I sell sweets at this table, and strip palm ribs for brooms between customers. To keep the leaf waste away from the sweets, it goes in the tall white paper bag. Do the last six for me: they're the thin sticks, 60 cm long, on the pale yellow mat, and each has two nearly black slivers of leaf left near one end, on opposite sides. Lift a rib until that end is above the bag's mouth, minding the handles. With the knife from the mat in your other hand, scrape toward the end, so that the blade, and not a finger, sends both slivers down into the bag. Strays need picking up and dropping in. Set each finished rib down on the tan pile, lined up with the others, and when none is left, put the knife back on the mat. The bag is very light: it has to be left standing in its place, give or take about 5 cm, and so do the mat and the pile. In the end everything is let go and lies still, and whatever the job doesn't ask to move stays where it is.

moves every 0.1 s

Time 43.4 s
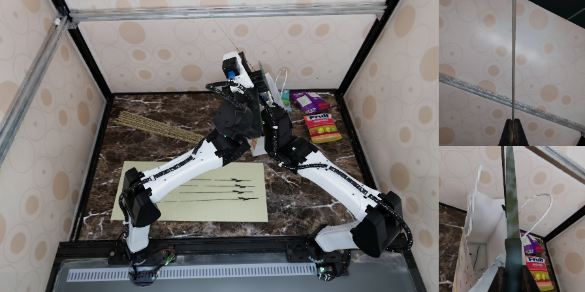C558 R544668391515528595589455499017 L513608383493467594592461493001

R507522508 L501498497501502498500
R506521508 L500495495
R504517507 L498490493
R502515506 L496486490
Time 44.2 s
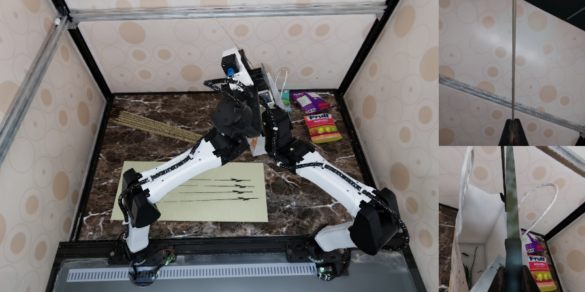C558 R546672394516526595590457497017 L513605382494467594592462492001

R501512502498498498490 L473455471
R503516501496498496490 L468450468502500497500
R505520500494499495490 L463445465502500495500
R505521501494499495490 L460444465502499495500
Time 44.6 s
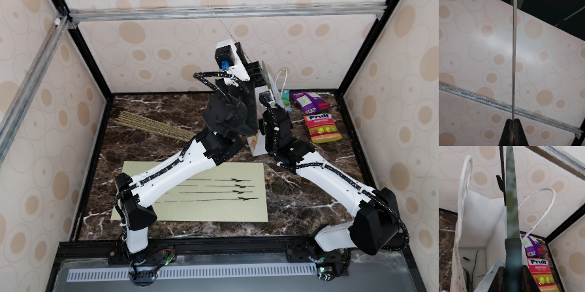C558 R546672395516525596591459496017 L508594376495466594592462491001

R503519500495498495490 L466455471501499496500
R502519500495498495490 L475467477
R499519499495498495490 L487479483
R497517500495498496490 L493485488
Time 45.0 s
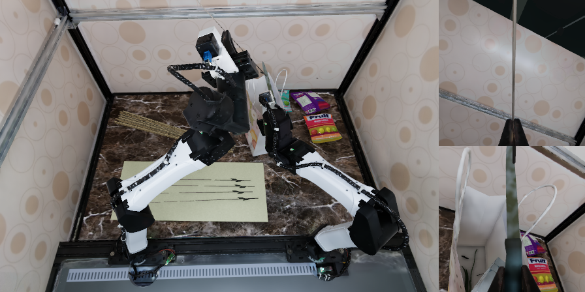C558 R546673395516525595590457496017 L503584370494464593590458489001

R494512497496498496490 L500495495
R493507495496498496490 L507504501498499502500
R491499491496499497490 L517519509497499503500
R491492488496500497490 L521527513497499503500
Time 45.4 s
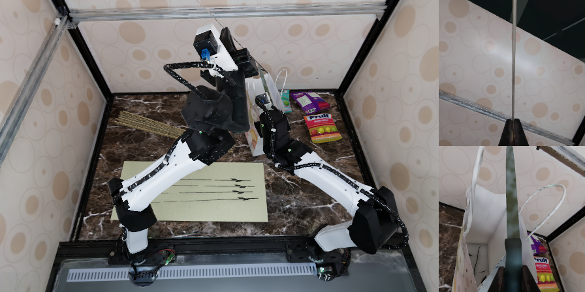C558 R544674394515527595590456498017 L503583369494464593590457489001

R493486488498501498490 L522535518498499502500
R496487489498501498490 L522539521
R501495491497501498490 L520541523
R505498494497502498490 L516539523
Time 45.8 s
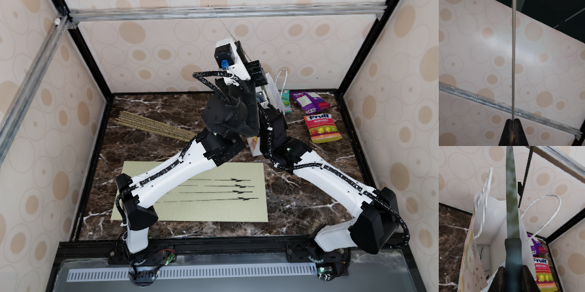C558 R540669391514527595590456499017 L510597376495467594592462492001

R507499495498502498490 L507531517501501497500
R507497495 L499523511502501496500
R508497497 L493512504502501496500
R510497498 L487502499502501496500
